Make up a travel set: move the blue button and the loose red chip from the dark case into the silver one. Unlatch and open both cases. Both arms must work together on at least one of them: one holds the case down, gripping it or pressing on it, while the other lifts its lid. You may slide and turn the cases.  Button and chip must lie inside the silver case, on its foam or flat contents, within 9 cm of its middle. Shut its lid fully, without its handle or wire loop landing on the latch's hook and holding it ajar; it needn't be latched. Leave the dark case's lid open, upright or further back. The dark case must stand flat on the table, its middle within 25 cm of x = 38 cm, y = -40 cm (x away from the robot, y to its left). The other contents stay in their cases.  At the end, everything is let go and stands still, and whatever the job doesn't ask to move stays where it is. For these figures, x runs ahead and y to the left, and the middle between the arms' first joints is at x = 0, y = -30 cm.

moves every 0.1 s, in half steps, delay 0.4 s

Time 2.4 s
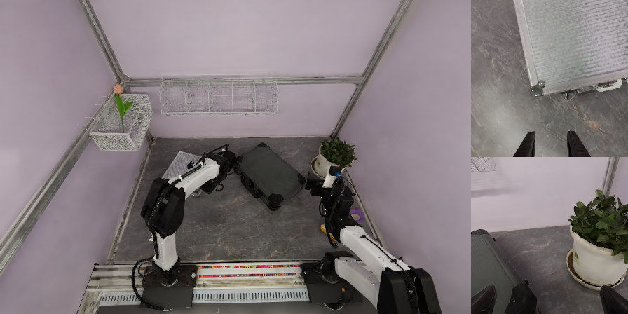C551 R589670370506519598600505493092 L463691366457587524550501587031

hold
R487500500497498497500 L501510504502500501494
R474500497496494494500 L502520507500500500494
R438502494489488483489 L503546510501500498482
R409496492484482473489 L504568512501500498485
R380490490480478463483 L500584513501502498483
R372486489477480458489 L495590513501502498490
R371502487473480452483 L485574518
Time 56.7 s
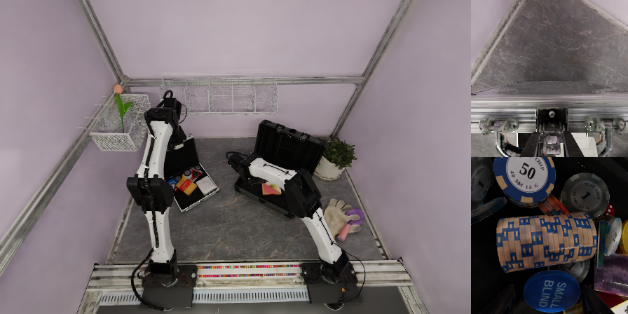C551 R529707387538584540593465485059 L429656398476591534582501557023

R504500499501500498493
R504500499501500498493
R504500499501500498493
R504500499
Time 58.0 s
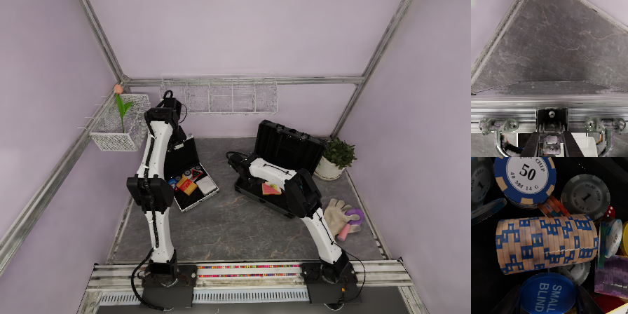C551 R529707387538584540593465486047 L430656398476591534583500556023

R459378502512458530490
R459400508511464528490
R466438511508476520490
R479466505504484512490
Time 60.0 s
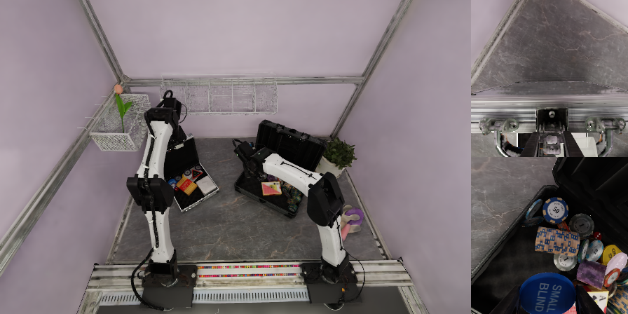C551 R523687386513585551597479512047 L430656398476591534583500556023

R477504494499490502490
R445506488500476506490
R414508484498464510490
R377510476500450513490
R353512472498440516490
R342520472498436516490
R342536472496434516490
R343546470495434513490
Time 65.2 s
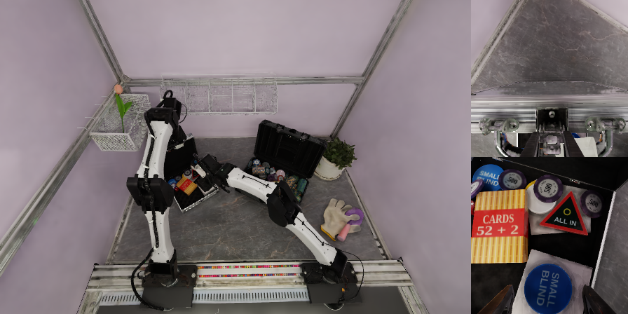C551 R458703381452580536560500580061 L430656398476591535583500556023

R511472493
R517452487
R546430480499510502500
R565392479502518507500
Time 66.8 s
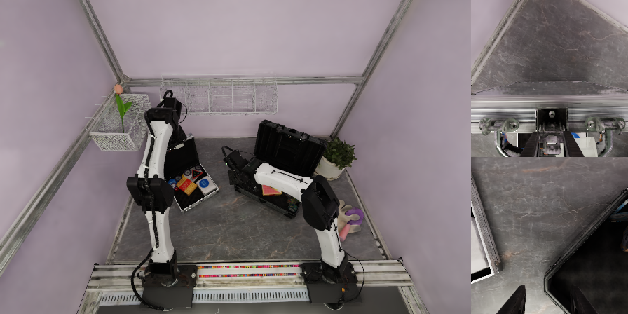C551 R502692380485586549598507518038 L430656398476591535583500556023

R668484500493600502492
R654482497494590500495
R616478491496570499495
R584476490499552496500
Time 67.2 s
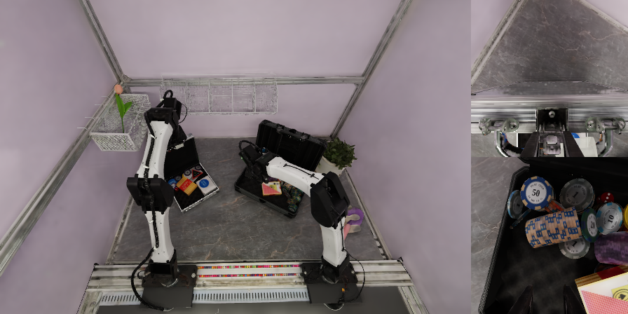C551 R528694384508589545594508467025 L430656398476591535583500556023

R550472491502532494500
R528470493502518494500
R521470495505510493500
R517470495505508493500
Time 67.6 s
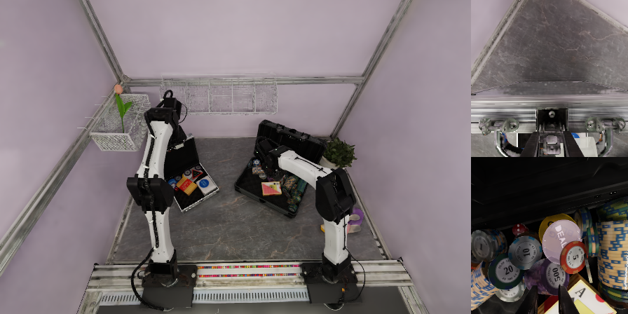C551 R549696386523591533572507431018 L430656398476591535583500556023

R517472495503506492500
R518472496503506492500
R516474497504504495500
R511480498503504497500
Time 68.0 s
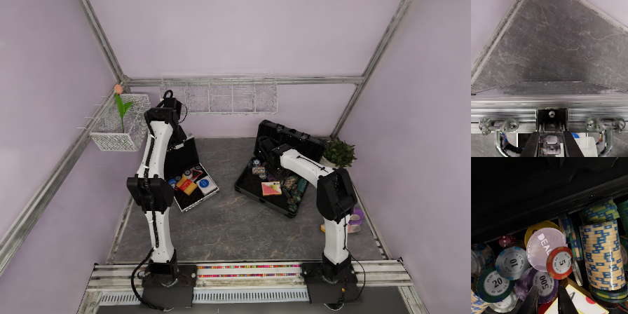C551 R551696385525592531566507425017 L430656398476591535583500556023

R507482498
R503484499
R499484502
R497488503
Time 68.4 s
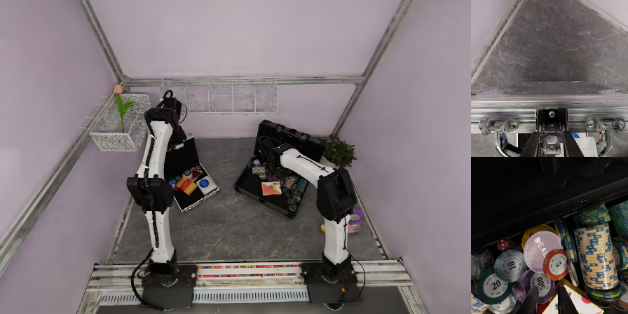C551 R553695385528591531565506424017 L430656398476591535583500556023

R497492503
hold
hold
hold
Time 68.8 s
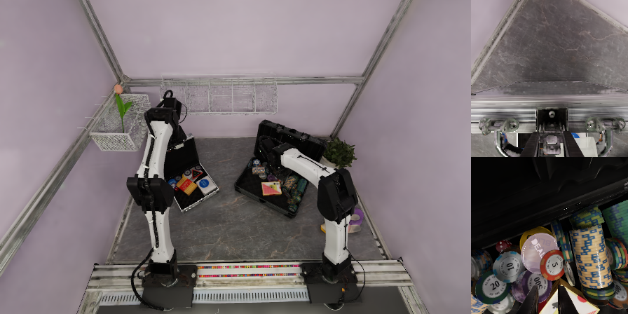C551 R553693385529591531564506423017 L430656398476591535583500556023

R498506499496500501500
R499510497492502499500
R499520496483508500492
R502536490473512499492
R502558484463514497493
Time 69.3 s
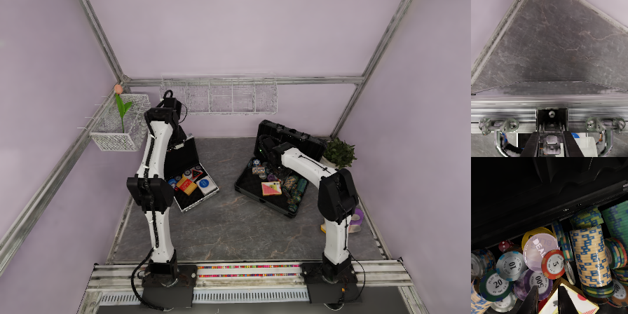C551 R553692385529590531564506423017 L430656398476591535583500556023

R507574475455516496500
R509574469455514496493
R509566469460514498500
R511558470470510500500
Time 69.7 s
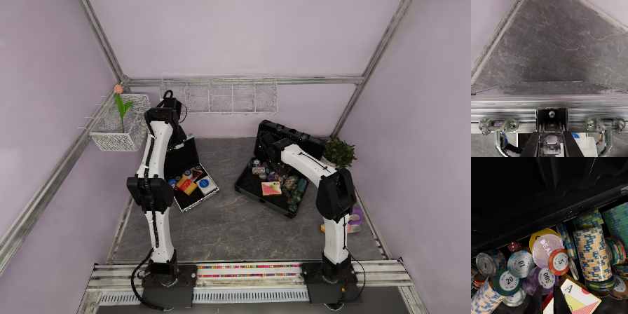C551 R552689387529591530561506421008 L430656398476591535583500556023

R510556474477506500500
R509556480481504499500
R509562480482502498500
R511566483484502498500
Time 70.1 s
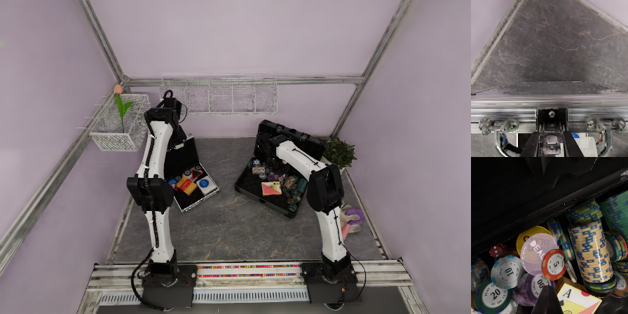C551 R553695386531594515556495417000 L430656398476591535583500556023

R510568484484502498500
R509562488485500499500
R506558489487500500500
R504554489485500499500
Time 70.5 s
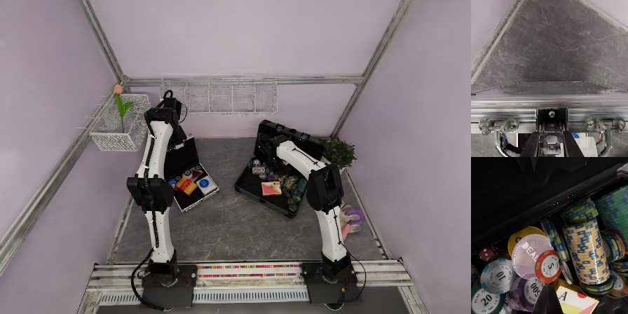C551 R554697385531594512555493417000 L430656398476591535583500556023

R503550486485500499500
R500542487485500499500
R498536487485500499500
R495524485487500500514
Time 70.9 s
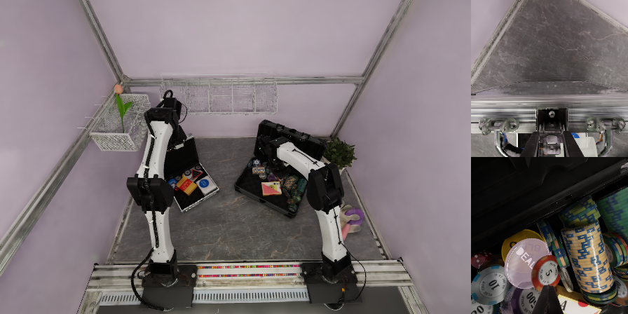C551 R555699385531594512554492416000 L430656398476591535583500556023

R493512485487498500505
R490502488496494499505
R491494490505492498500
R491488495518488498511
R492476499529484498509
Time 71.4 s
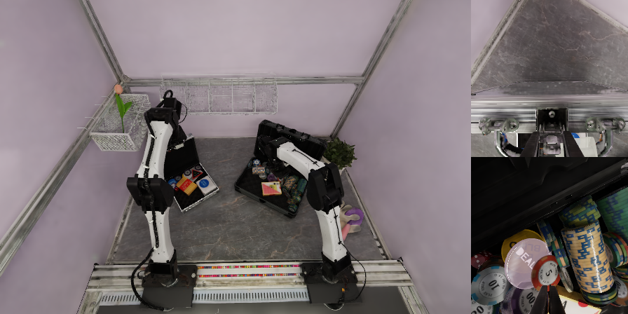C551 R555699385531594512554492416005 L430656398476591535583500556023

R493474508530484500508
R492480516526486499500
R494496515516488497500
R495510509506492496500
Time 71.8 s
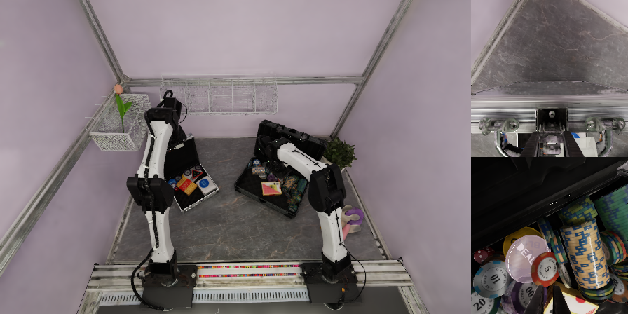C551 R554697384531594516556496417011 L430656398476591535583500556023

R495516502499492496500
R496514499499494497500
R497516497497494497500
R498516495497494497500
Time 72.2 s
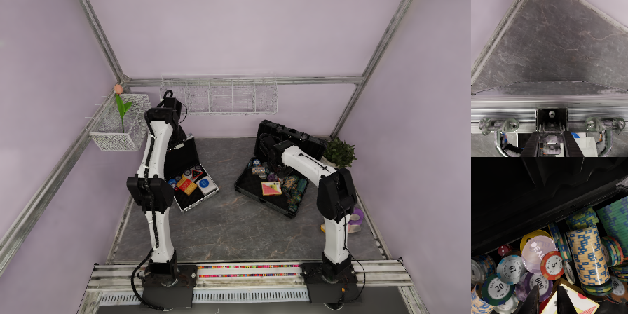C551 R554692385529591529559507420016 L430656398476591535583500556023

R498514495497496497500
R498510495
R499506497
R501506498
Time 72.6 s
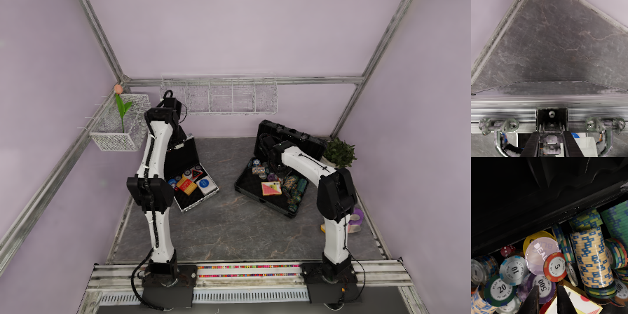C551 R554692386529591531560507421016 L430656398476591535583500556023

R501506498
R500504500
R500504500
R500504500
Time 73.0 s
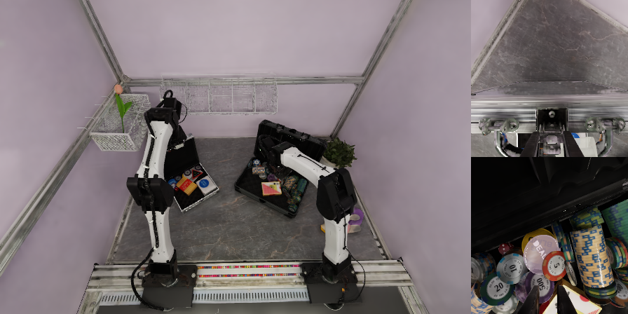C551 R553693385530591530562506422016 L430656398476591535583500556023

R500504500
R500504500
R500504500
R500504500
R500504500
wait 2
R501508498494502500500
R501512496490502498500
R500520494481506499493
R502522490474510501493
R500524487469514504492
R501528479464516504500
R508528477469514504494
R513526475473512503500
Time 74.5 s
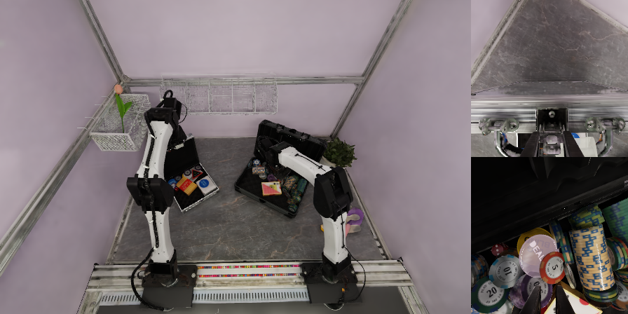C551 R553696385532591526562501421011 L430656398476591535583500556023

R515522478482510504500
R511520487490508505500
R511520493494506504500
R513526494494506504500
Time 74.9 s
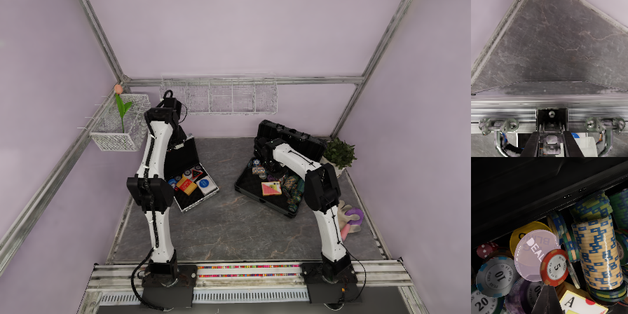C551 R552701385533593512558490419000 L430656398476591535583500556023

R510524495496506505500
R509520499496504505500
R504514499496504505500
R503510497496504505500
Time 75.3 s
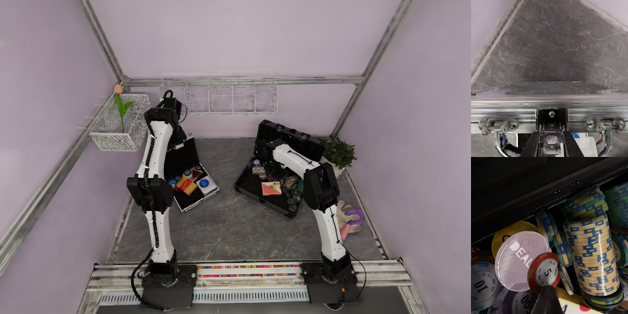C551 R554703383534594508557486419000 L430656398476591535583500556023

R503510497496504505500
R503510497496504505500
R503510497496504505500
R503510497496504505500
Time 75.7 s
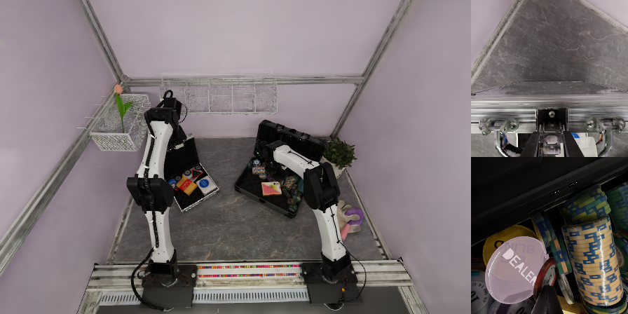C551 R555705383534594508556486419000 L430656398476591535583500556023

R503510497496502505500
R501508496
R499504497
R498502499
hold
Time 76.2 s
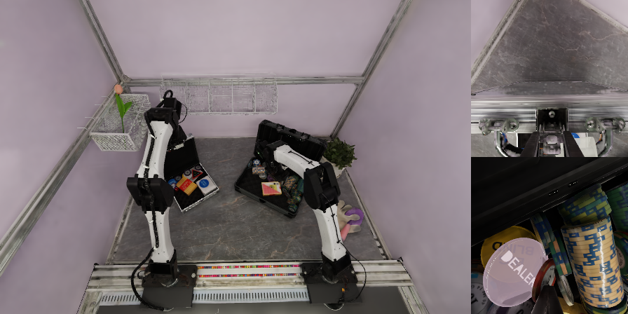C551 R555705383533594507556486418000 L430656398476591535583500556023

hold
R497494501
R497490501
R496478501
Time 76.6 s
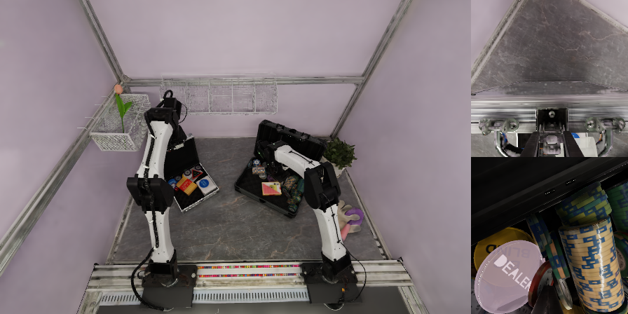C551 R555706383532595505555486418000 L430656398476591535583500556023

R496464501
R493454502509496499514
R493450502516494497507
R495448502527488497510
R491438512541484498500
R487432517545482499509
R491434520540486500505
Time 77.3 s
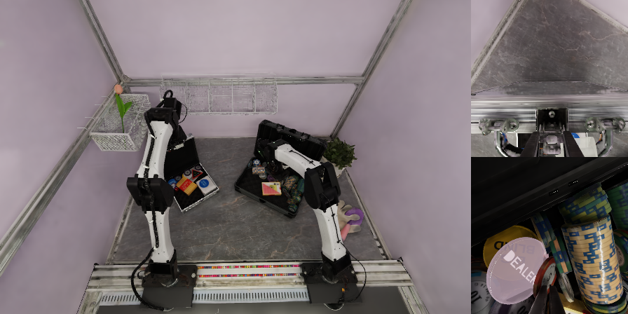C551 R555705383531595505555487418006 L430656398476591535583500556023

R492446527532490499500
R497454525522494497500
R498458518518496498500
R500460511514496497500
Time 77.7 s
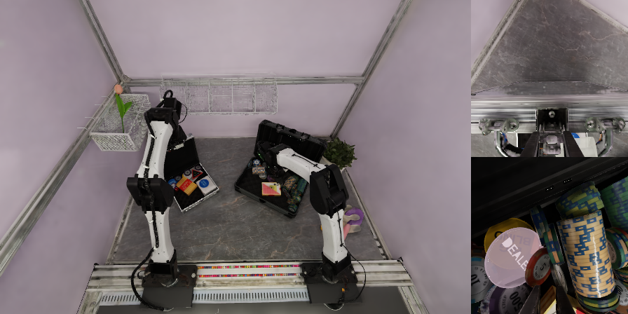C551 R554702382530594517560495420015 L430656398476591535583500556023

R501460509514496497500
R502460507512496496500
R501464504511498498500
R501472504507498498500
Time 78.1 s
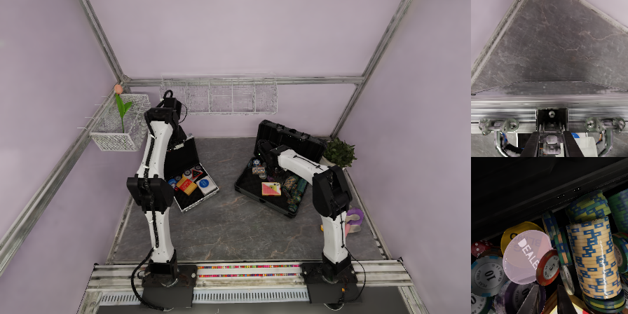C551 R554701383530593523562500421016 L430656398476591535583500556023

R501486503
hold
hold
hold
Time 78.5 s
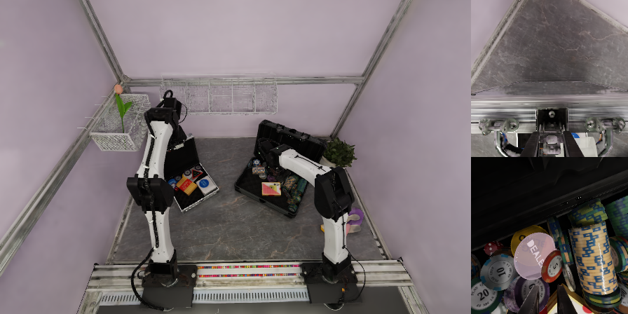C551 R554697384530591528563503422016 L430656398476591535583500556023

R502510505499502502500
R505520510499504502500
R509534516499508504500
R514548520499510504500
R513556517497508503500
R511564510495508502500
R508562501493506502500
